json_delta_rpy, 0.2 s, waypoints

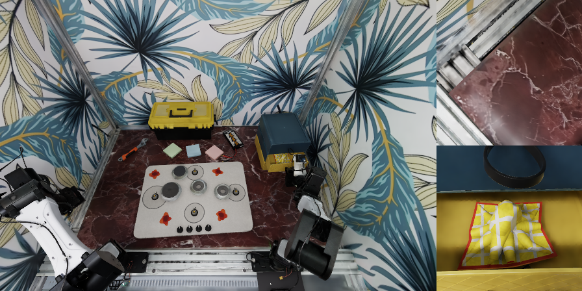R 353 -409 125, 89 6 -46, 7 -100 1, 29. L 135 448 228, 25 27 -93, 73 -69 -1, 76. Camera -113 -64 888, 62 -1 -78, -1 -100 1

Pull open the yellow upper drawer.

{"right": {"position": {"x": -57.7, "y": -0.4, "z": -1.3}, "rotation": {"roll": -0.4, "pitch": 6.7, "yaw": 0.6}, "grip": 0.24}, "left": {"position": {"x": -0.2, "y": -0.2, "z": -0.3}, "rotation": {"roll": -0.1, "pitch": 0.1, "yaw": 0.0}, "grip": 0.81}}
